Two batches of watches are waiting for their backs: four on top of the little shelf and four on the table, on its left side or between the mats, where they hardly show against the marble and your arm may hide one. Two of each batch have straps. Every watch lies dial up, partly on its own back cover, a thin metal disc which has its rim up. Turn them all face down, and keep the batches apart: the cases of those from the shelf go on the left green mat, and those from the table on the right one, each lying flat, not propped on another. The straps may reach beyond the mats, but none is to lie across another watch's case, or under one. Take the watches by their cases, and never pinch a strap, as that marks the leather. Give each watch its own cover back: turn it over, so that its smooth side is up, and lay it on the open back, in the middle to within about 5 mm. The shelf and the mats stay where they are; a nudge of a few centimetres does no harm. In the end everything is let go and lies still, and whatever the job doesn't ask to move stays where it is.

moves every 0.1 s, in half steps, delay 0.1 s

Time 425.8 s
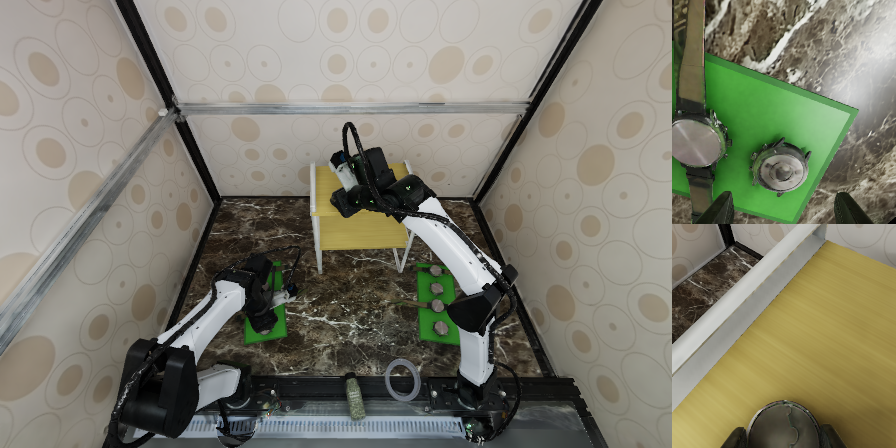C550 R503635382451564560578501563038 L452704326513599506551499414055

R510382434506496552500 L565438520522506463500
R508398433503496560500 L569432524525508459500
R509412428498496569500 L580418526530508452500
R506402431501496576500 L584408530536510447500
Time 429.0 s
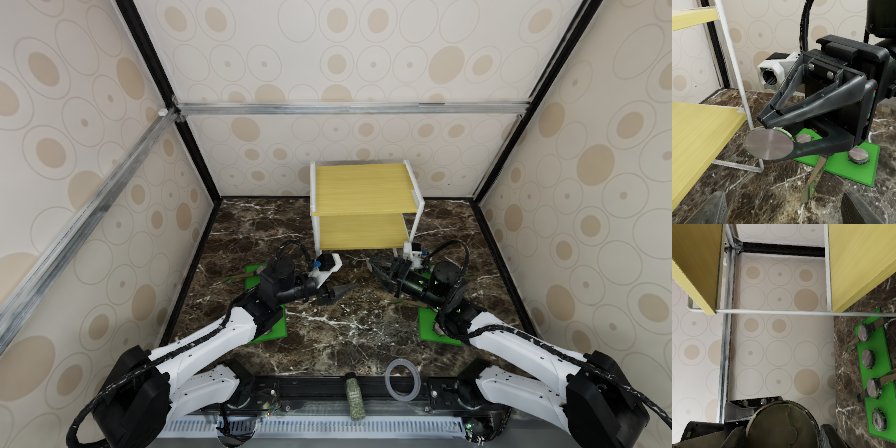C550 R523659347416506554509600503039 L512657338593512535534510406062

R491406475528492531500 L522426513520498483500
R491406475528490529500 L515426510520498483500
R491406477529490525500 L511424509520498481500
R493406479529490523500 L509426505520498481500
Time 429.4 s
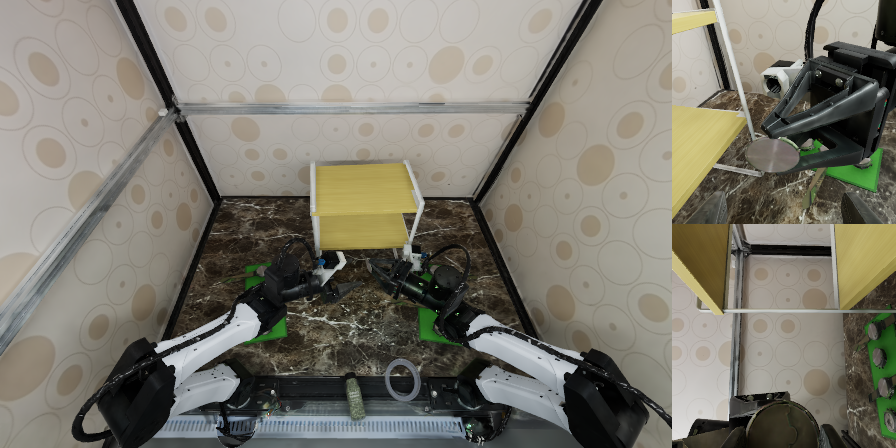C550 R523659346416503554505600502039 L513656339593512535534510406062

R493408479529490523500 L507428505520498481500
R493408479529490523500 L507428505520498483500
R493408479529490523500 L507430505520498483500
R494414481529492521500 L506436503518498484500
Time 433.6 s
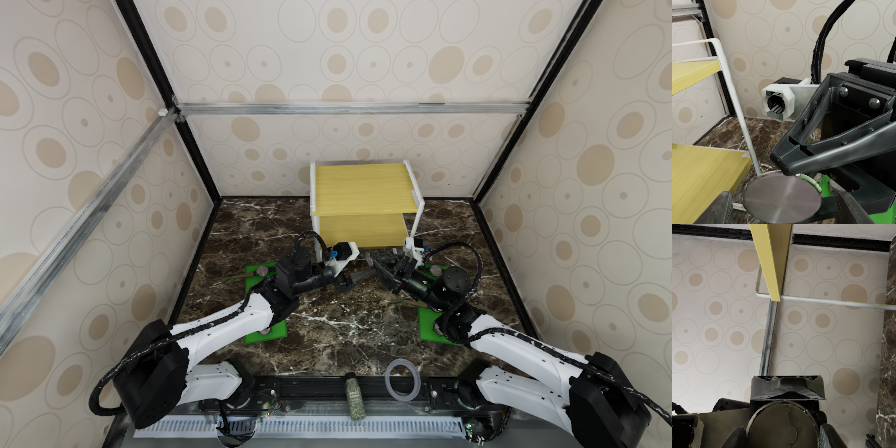C550 R521647343414488550495599515038 L522648343593504536535515407055

L500490502506498497500
L500494502
L500498502502500500495
L500500502502500500495
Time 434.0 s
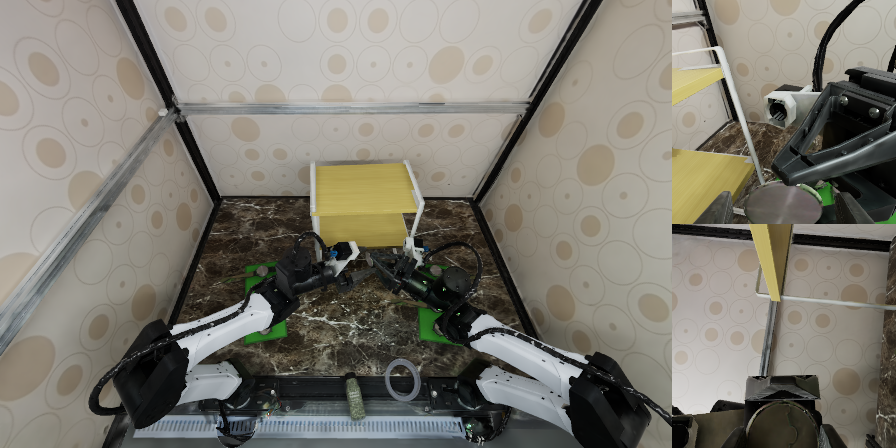C550 R521647343414488550495599515038 L522647343593502536535516408054

L500502500500500500494
L500502500500500500494
L500502500500500500494
L500502500500500502494
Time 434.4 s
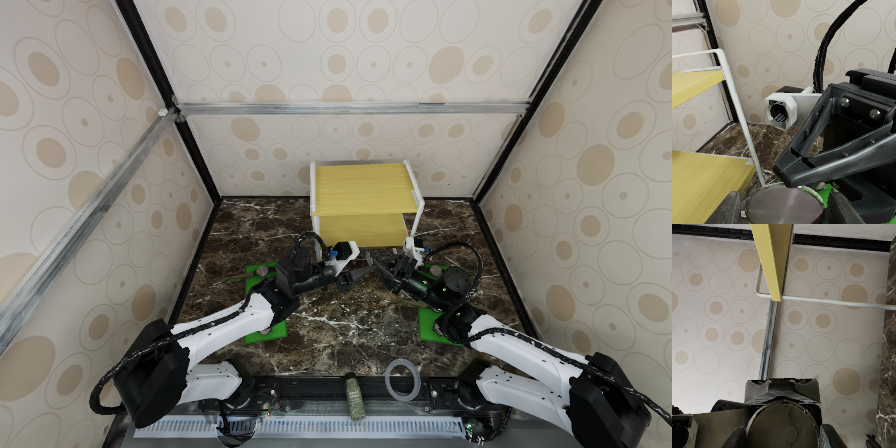C550 R522647343414488550495599515038 L522646343593501536535517408045

L500504500500500502494
L500504500498500502494
L500504500498500500494
L500504500498500500494
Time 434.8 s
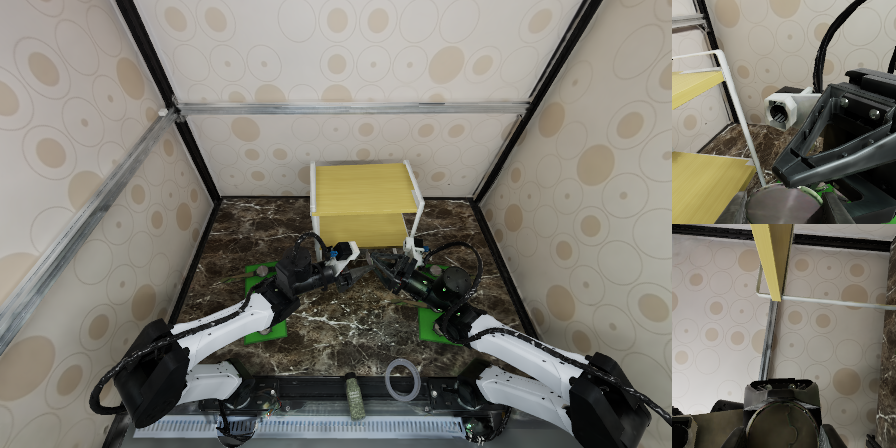C550 R522647343414488550495599515038 L522646343593501536535517408039

L500504500498500500495
L500504500498500500495
L500502500498500500507
hold
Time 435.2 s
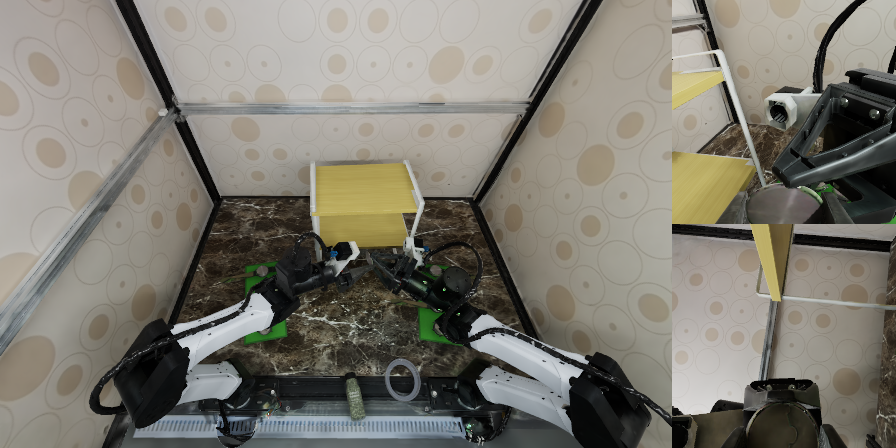C550 R522647343414488550495599515038 L522646343593501536535517408039

hold
hold
R500500500500500500514
R500500500500500500511
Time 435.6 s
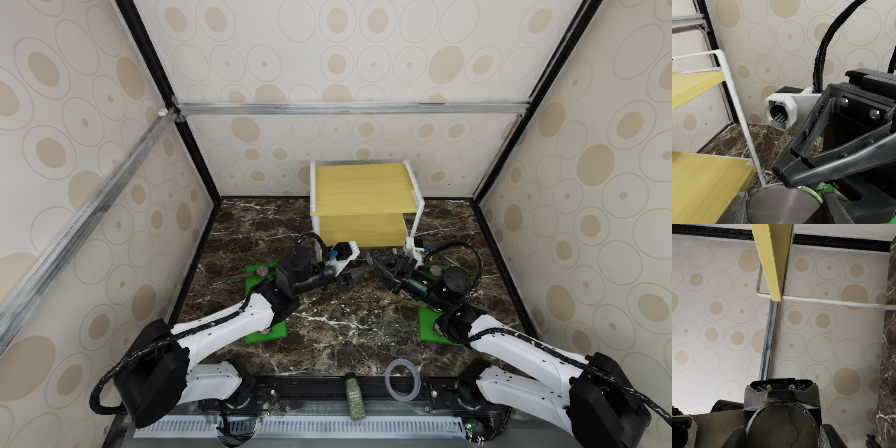C550 R522647343415488550495599515043 L522646343593501536535517408039

R500502500500500500506
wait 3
R504502500 L487502496
R508502499 L474502489
R516502498 L451510482499500506500
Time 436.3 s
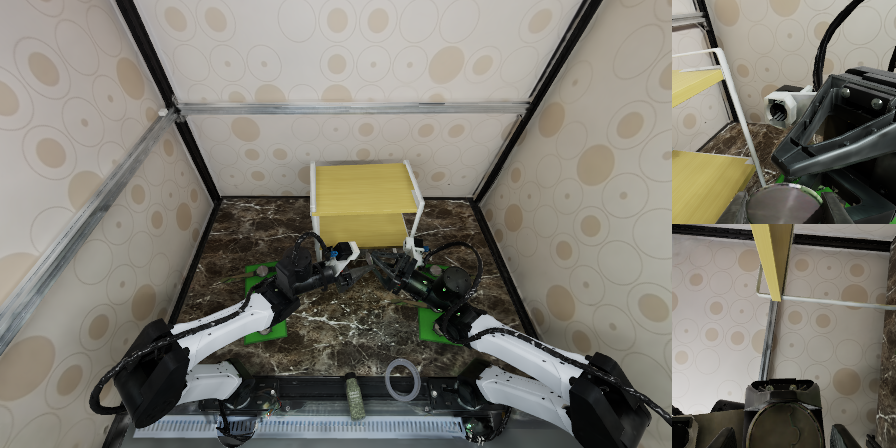C550 R522647343415488551495599515050 L522647343593502536535517408039

R520504498 L432518474498500512500
R524508497 L422542471493504525500
R524512495 L424564469488508536500
R518516496494496497500 L442576471485510538500
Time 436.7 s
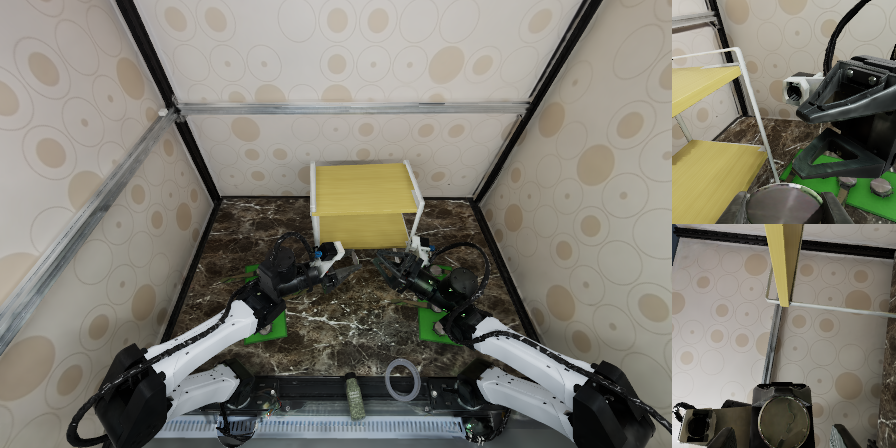C550 R526646344416486552494598518050 L510645341592507539537519409039

R506516485494494497500 L443588467481512543500
R497518478494492497500 L441588463481512543500
R495520476492494497500 L437572465485512540500
R490518471492490497500 L435562464489512538500
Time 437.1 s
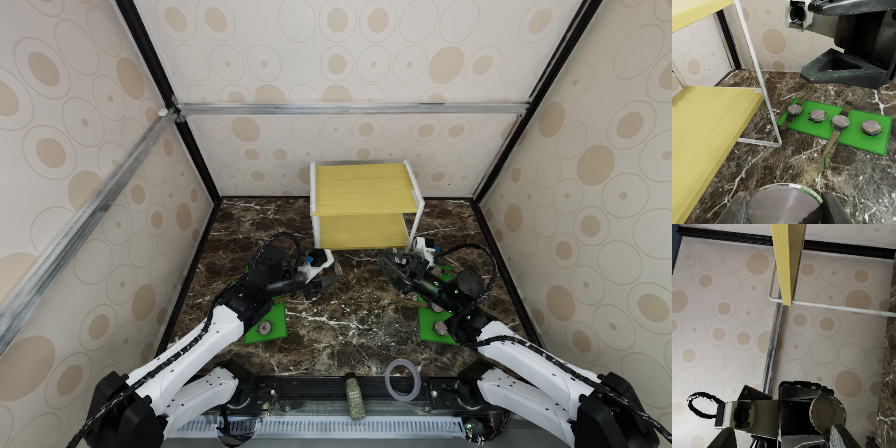C550 R528646342415486551494598518050 L500657339588529537534517407039

R484518466492486497500 L435560462489516540500
R482518468492484497500 L439560461488516536500
R477520464492482497500 L439564459486516536500
R475520461492482497500 L438566455485516538500
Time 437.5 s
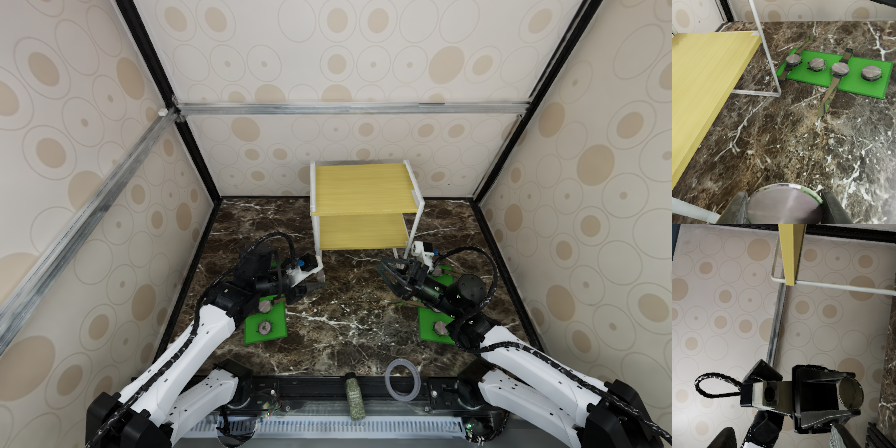C550 R526645337412486545493598517050 L490665338582546535529519406039

R477518461494482497500 L442562457484516534500
R479516460494482497504 L440562457484516536500
R479516462494482497500 L436566457484516536500
R479518464494484497500 L439562459484514534500
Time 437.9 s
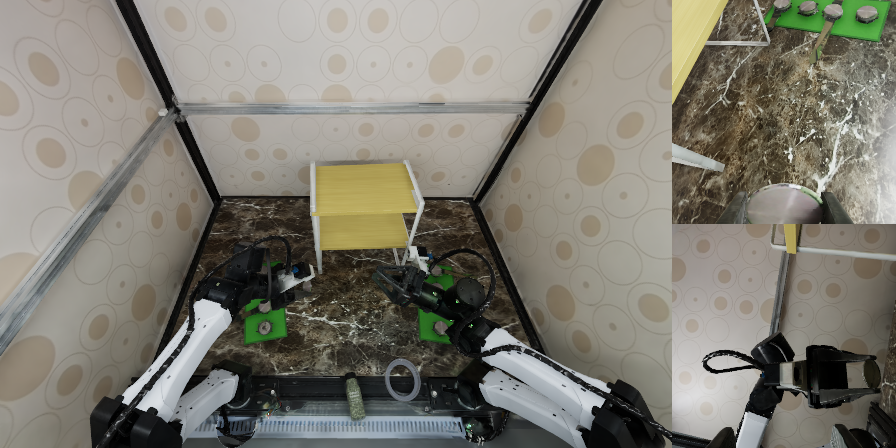C550 R523645331408486537491598517053 L480673335573562529523517404039

R479520464494484497500 L435564462484512536500
R482518466494482497500 L433566460485512538500
R484516470494484497500 L435560464484510536500
R484514472494482497500 L433562464484510536500
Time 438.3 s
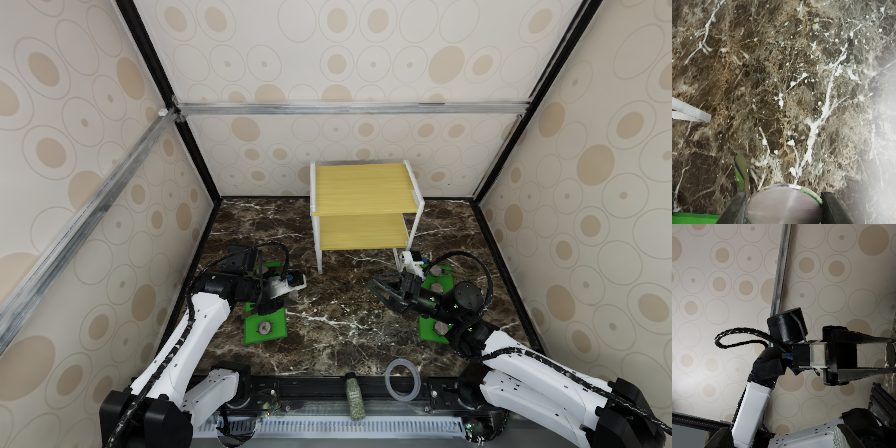C550 R520646326406486530490598515053 L470682332561576523518515403039

R484514470494482497500 L431564464483510538500
R486514471494482497500 L435562464484510536500
R484514472494480497500 L435568462481510539500
R487514473496480497500 L434574458479510541500
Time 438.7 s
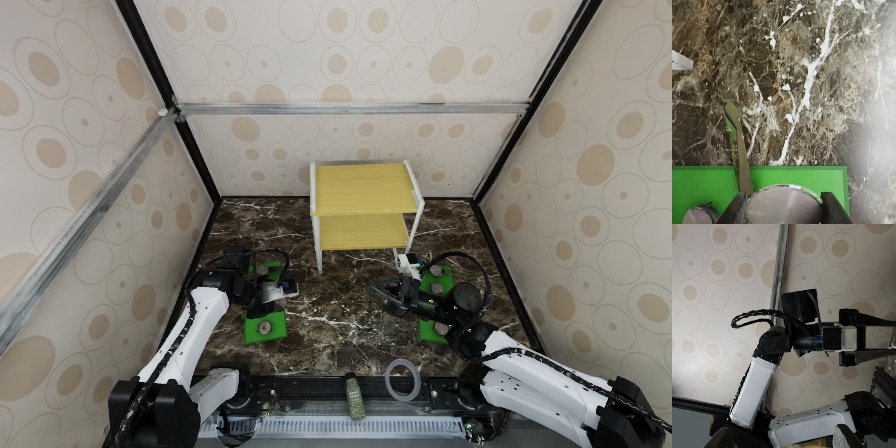C550 R519646322404486523489598514053 L460689331546586520514515402039

R487512477496482497500 L442570457476508535500
R487510477496482499500 L448570454474508537500
R487506477496484500500 L454562457476506537500
R487504479498486500500 L460558457476506535500
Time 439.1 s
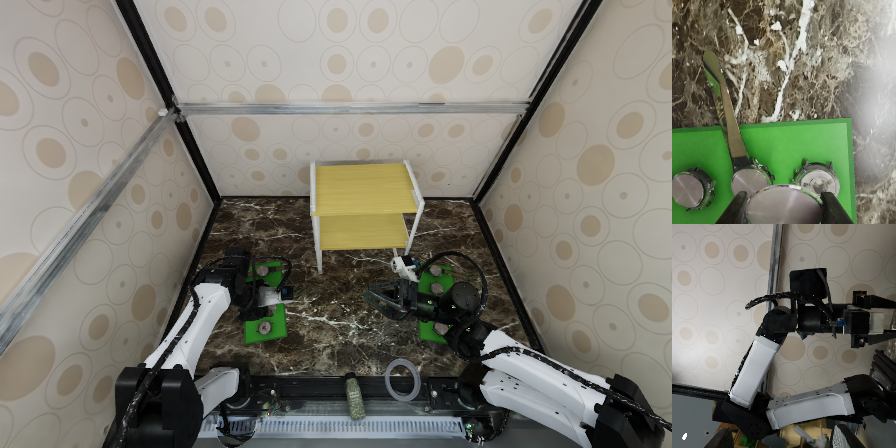C550 R517648320402488516490599512053 L452697330530595514509512401039

R490502481498490500500 L467552460478504535500
R490504485498494500500 L471546463478502533500
R490504487 L475542465480502531500
R493504489 L475538465479498529500
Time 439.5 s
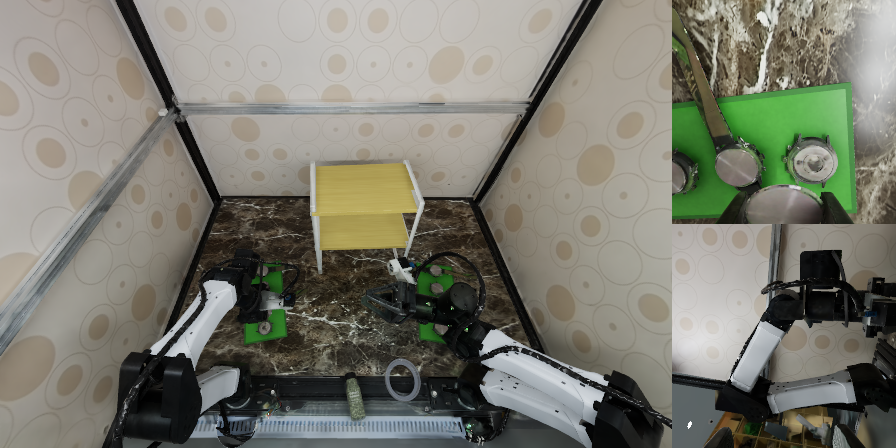C550 R516648317401488512489599512053 L449702329514599509504508400039

R493504493 L477536463481498525500
R495504495 L481536462480498521500
R495504495 L481536462482498518500
R496504497 L485534464482498514500
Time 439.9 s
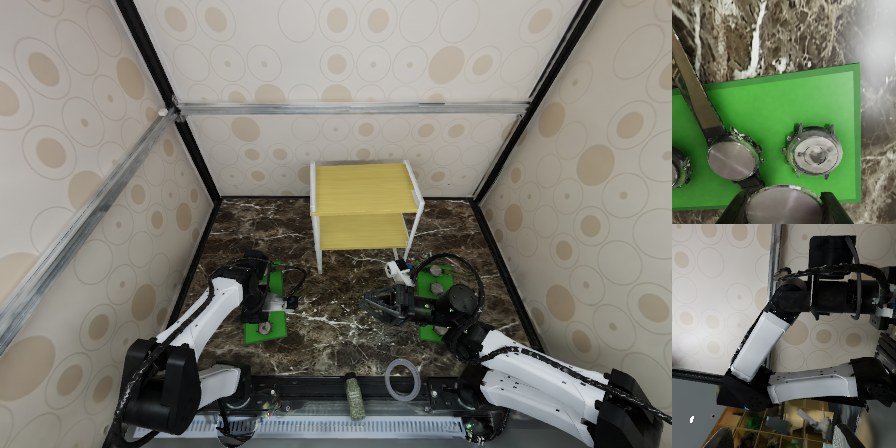C550 R515647315401487510488599512053 L447705329504600507503507400039

R496508500 L487528463483496510500
R499510504 L490522465485496506500
R499510504 L491518463484498504500
R498512502 L493518461484498504500
